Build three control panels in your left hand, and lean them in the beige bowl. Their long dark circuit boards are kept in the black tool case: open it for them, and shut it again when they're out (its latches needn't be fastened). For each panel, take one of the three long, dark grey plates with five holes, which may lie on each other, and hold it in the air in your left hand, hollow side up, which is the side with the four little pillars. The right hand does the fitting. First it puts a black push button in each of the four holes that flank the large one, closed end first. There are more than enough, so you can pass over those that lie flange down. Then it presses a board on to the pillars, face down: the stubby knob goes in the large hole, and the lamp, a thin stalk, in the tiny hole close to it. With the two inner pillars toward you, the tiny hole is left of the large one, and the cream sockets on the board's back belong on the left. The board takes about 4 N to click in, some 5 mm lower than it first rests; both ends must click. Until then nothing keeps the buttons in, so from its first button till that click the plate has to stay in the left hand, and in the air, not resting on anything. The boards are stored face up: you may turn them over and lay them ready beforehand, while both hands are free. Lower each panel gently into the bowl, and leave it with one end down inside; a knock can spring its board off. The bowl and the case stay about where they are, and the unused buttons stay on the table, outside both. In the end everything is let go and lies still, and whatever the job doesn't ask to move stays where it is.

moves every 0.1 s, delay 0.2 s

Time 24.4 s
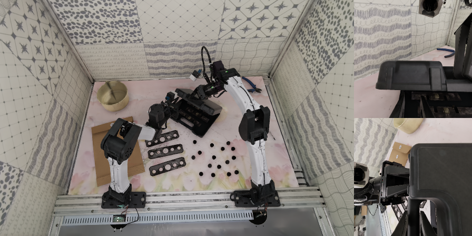C559 R511700395418557491544572554016 L499709401559511580580500441021

R501503501 L506499502
R501503501 L505498502
R501503502 L504500501
R501503502 L502500500
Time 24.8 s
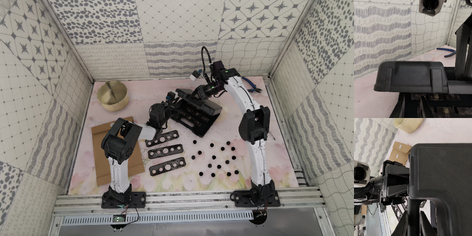C559 R511700395418557491544572554016 L500709402559512580580500441021

R501503502
R501503502
R501503502
R501502502
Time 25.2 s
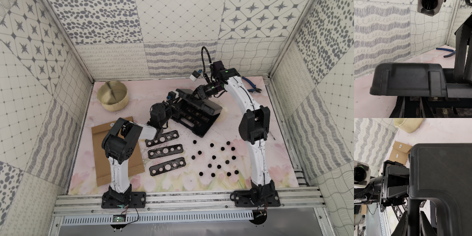C559 R511700395418557491543572555016 L501709402559512580580499440021

R500503502
R501502502
R501502502
R500502502
R501502502
R501502502
R498505498503501498490
R495507495505501497490
R495506495504501497518
R496503497502501497518
R498500499501501498516
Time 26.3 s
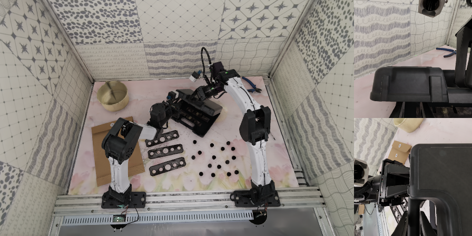C559 R510701394419558492544570557017 L501709402559512580580499440021

R498498499
R498498499
R498497498
R502494497498501499508
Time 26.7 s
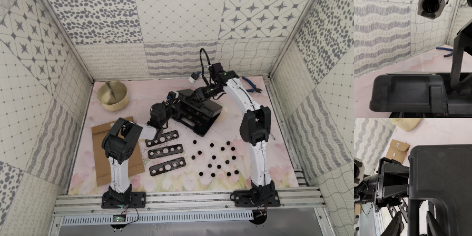C559 R510702394419559493544568558033 L500709402559512580580499441021

R506491495497500499508
R513488497498500499505 L500497500
R519486498499499499500 L500497500
R527480502507499499500 L500497500
